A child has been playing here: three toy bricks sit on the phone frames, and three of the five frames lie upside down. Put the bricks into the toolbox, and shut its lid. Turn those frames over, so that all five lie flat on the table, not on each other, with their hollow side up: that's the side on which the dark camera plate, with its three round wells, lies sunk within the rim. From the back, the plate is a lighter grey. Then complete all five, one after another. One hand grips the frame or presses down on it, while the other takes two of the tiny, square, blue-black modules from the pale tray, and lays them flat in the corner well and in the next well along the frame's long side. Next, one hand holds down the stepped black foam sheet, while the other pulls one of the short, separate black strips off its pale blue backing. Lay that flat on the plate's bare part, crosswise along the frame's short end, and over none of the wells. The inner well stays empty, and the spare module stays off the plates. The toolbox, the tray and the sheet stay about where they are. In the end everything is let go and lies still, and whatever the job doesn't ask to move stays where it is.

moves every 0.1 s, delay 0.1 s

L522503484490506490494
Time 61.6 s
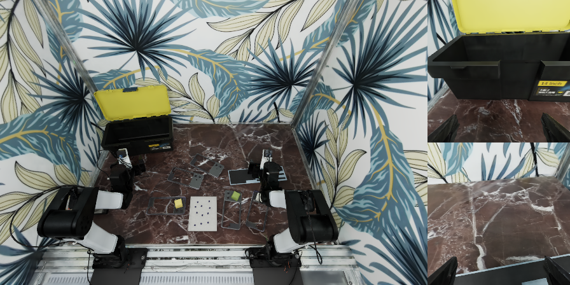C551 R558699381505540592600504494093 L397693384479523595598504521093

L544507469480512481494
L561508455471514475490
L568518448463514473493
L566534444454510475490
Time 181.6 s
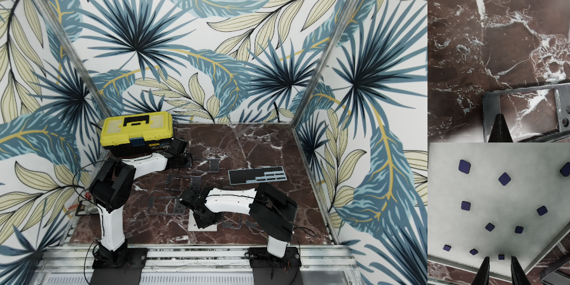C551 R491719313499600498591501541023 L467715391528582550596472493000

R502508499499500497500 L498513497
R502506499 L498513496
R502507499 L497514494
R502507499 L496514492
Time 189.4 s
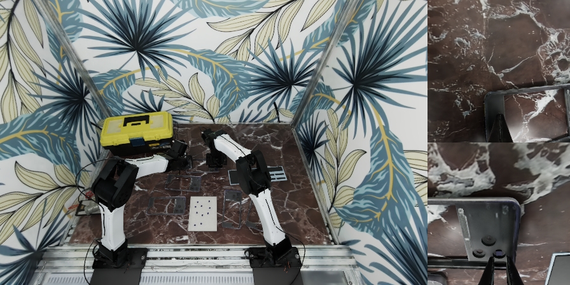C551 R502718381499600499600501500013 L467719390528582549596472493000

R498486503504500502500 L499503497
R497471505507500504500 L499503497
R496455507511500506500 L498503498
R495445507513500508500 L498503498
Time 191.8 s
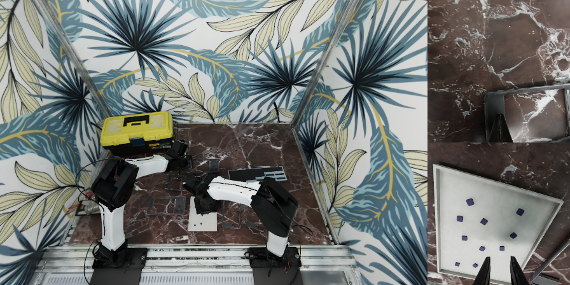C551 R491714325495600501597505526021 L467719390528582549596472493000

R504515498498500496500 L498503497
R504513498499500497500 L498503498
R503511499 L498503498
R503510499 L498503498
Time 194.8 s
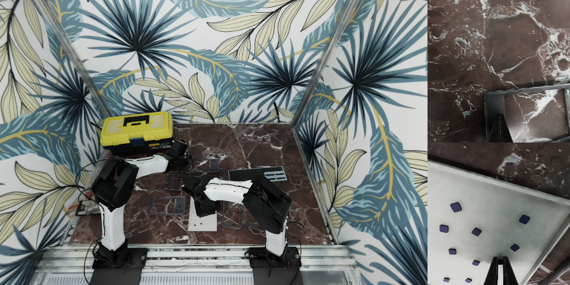C551 R491720324499600498597501526006 L467719390528582549596472493000

R494463505507501510500 L498503498
R492457513508501512500 L498503498
R493459518508502511500 L498503498
R498470543505505507500 L499503497
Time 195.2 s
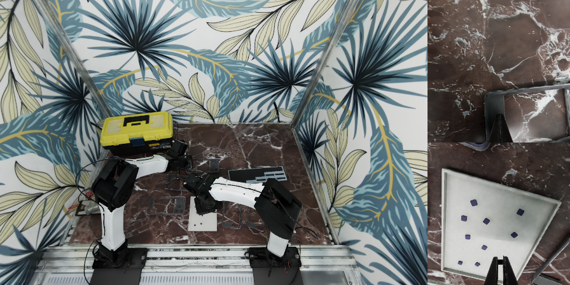C551 R490712326491599505596508526006 L467719390528582549596472493000

R501476566504508504500 L499503498
R504482584503510502500 L498503498
R506490584501508499500 L498503498
R508493578499506497500 L498503498
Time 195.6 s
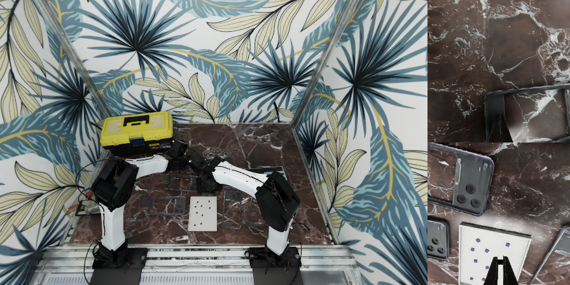C551 R490705347487599511598511514006 L467719390528582549596472493000

R508492577498506497500 L499503497
R509493574498507498500 L498503498
R511497569498507497500 L498503498
R512509542494504496500 L498503498
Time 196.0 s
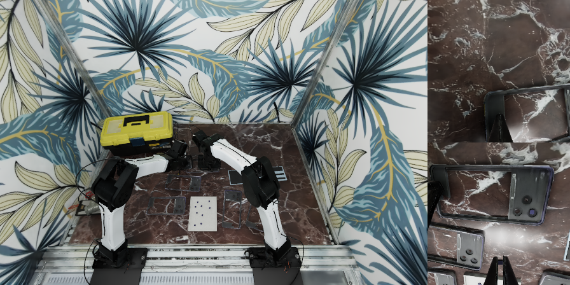C551 R492704375489599513599510503006 L467719390528582549596472493000

R511518518491501494500 L499503497
R511527497489499493500 L499503497
R508530492489498493500 L498503498
R505521494493498496500 L498503498
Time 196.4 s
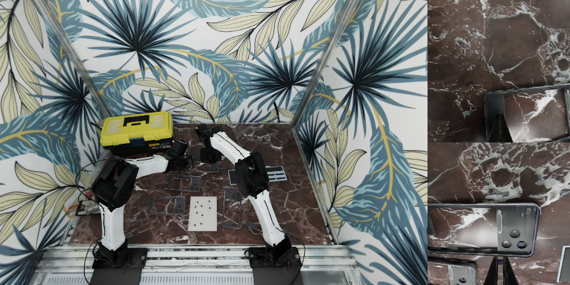C551 R495711384495600507600505498006 L467719390528582549596472493000

R503511498496498498500 L498503498
R502502500 L498503498
R502500500 L498503498
R502502500498499500500 L498503498
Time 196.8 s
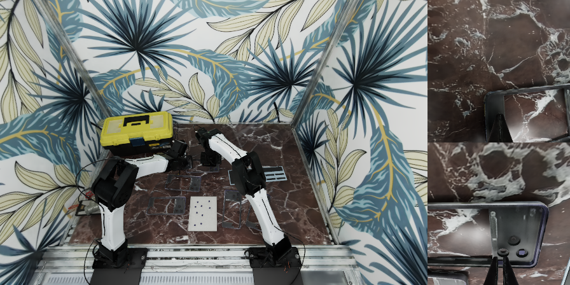C551 R496716382498600502600502498006 L467719390528582549596472493000

R502504500 L499503497
R502505500498499499500 L499503497
R502506499 L499503498
R502504500 L498503498
R502502500 L498503498
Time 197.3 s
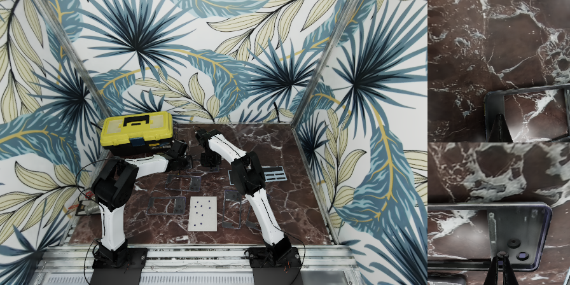C551 R496718382499600501600501498006 L467719390528582549596472493000

R502501500 L498503498
R502501500 L498503498
R502501500 L498503498
R502501500 L498503498
R502501500 L499503497
L499503497
R502501500 L499503498
R502501500 L498503498
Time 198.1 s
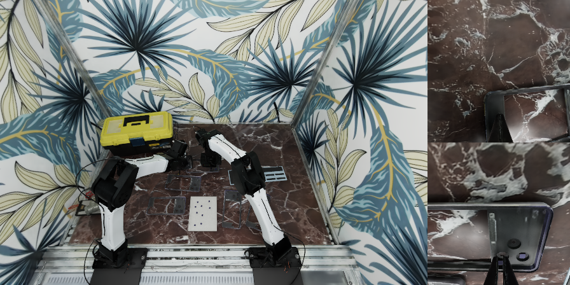C551 R496718382499600500600501499006 L467719390528582549596472493000

L498503498
L498503498
L498503498
L498503498
L498503498
L499503498
L499503497
L499503497
R501499502 L498503498
R501499503 L498503498
R501499503 L498503498
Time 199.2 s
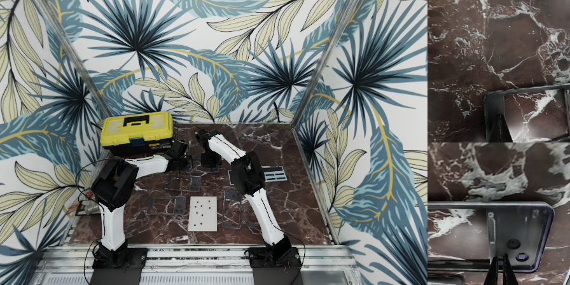C551 R496718382499600500600501500006 L467719390528582549596472493000

L498503498
L498503498
L498503498
L499503497
L499503497
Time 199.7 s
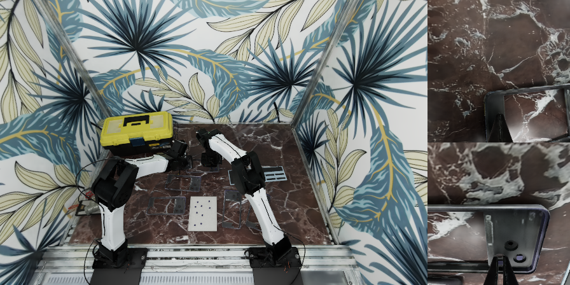C551 R497718382499600500600501500006 L467719390528582549596472493000

L499503498
L498503498
R499500499499500500508 L498503498
R499500499499500500508 L498503498
R499500499499500500505 L498503498
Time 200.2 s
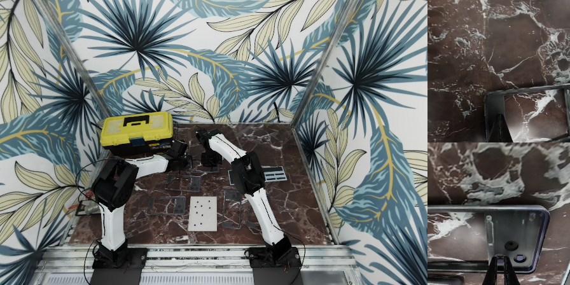C551 R497718382499600500600501500010 L467719390528582549596472493000

L498503498
L499503498
L499503497
R498484502504500503500 L499503498
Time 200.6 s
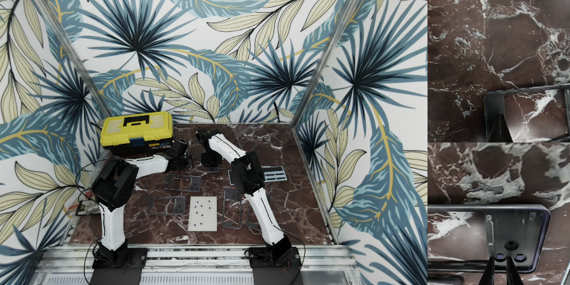C551 R497718382499600499600501500013 L467719390528582549596472493000

R497468504507500505500 L498503498
R496453506510500506500 L498503498
R495438508514500508500 L498503498
R510440505513509508500 L500499500
R526450500511518507500 L501494502
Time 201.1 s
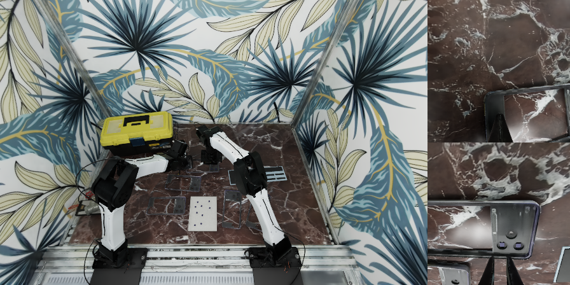C551 R496710383496600505600505500013 L467719390528582549596472493000

R549472493506533506500 L502482503502500499500
R565488492504545506500 L502470505506500497500
R572496492503552506505 L503457508510500495500
R571496494505554506505 L504445509512500493500
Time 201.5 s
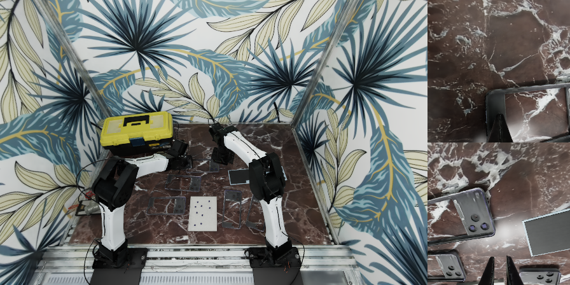C551 R513704377496600507595506470014 L466719389526584547596473494000

R567494495506555506505 L508434513516500491500
R567495494507555505500 L513423520521500489500
R568496493506555505500 L536425517521504488500
R569498492506555504500 L555432511519508489500
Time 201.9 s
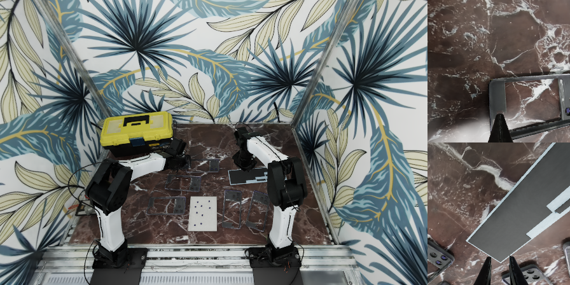C551 R537706372498600507566507425019 L465713387526584547596473494000

R563502491504551504500 L578442504517512490500
R556505491503547503500 L592445502516515489500
R535514493499532501500 L595454501514514489500
R517521494496518500500 L591463499511513491500
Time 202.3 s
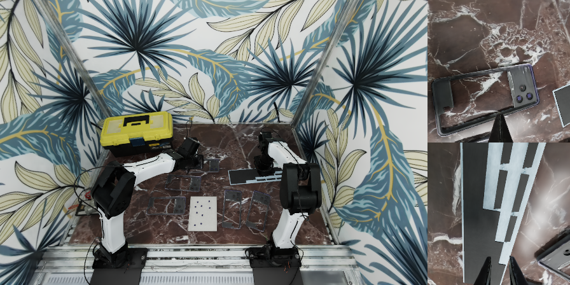C551 R557709368499600506525506403019 L482706383534581547594471481000

R504520496495508500500 L590464497510513491500
R500521495495504500500 L591461497510513490500
R500512496498503500500 L592459496510513489500
R500504498 L592459494509514489500
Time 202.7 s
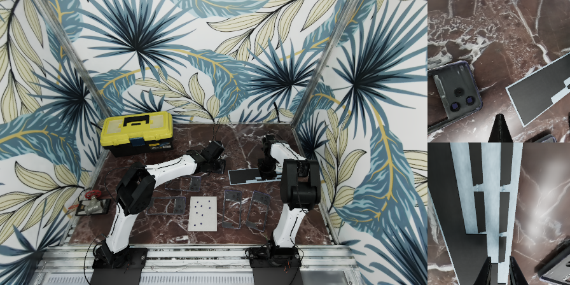C551 R562716366499600500511500401019 L512706375543581539588471463000

R500502498 L576469496508512490500
R500501498 L560479498506509492500
R500501497 L535491501504506494500
L523497506503503495500
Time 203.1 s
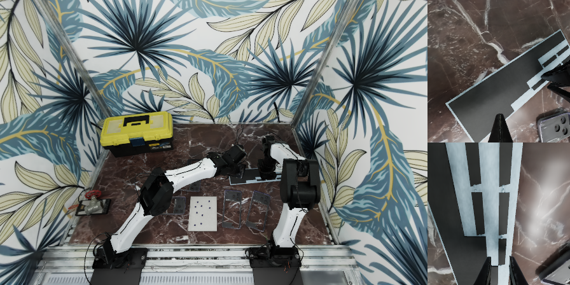C551 R561716366499600500510500400019 L533708369547582534584472453000

L515500510503502495500
R501497501 L517499512504502494500
R501496502 L519489514506501491500
R501496501 L520479515507501489500
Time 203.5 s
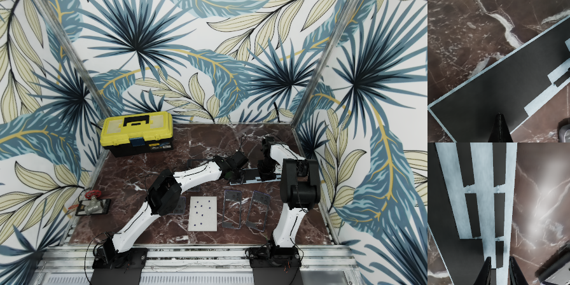C551 R561717365499600500509500400019 L532719367540587528585476454000

R501496501 L520477515507501489500
R501497500 L520479515507501489500
L520481515507501490500
L519483514506501490500
